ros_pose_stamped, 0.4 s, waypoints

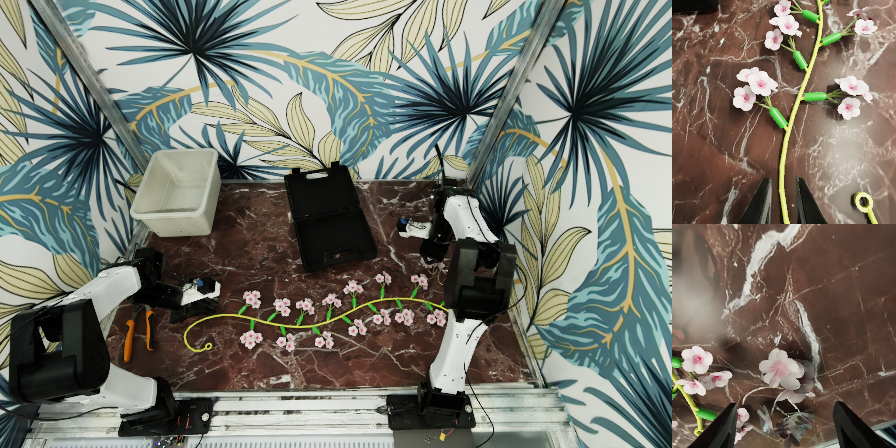R 394 -370 80, 4 -3 -100, 89 -45 5, 68. L 240 236 66, 7 -66 -75, -99 -11 1, 19. Camera -99 -74 880, 60 -2 -80, -2 -100 1
right_pose: {position: {x: 0.3944, y: -0.3696, z: 0.0798}, orientation: {x: 0.853, y: 0.522, z: 0.009, w: 0.026}}
right_gripper: {position: 0.0681}
left_pose: {position: {x: 0.2404, y: 0.2356, z: 0.0664}, orientation: {x: 0.695, y: -0.624, z: 0.263, w: 0.241}}
left_gripper: {position: 0.0189}

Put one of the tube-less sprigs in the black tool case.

right_pose: {position: {x: 0.3939, y: -0.3731, z: 0.0740}, orientation: {x: 0.860, y: 0.510, z: 0.000, w: 0.003}}
right_gripper: {position: 0.0684}
left_pose: {position: {x: 0.2402, y: 0.2355, z: 0.0664}, orientation: {x: 0.695, y: -0.624, z: 0.263, w: 0.241}}
left_gripper: {position: 0.0203}
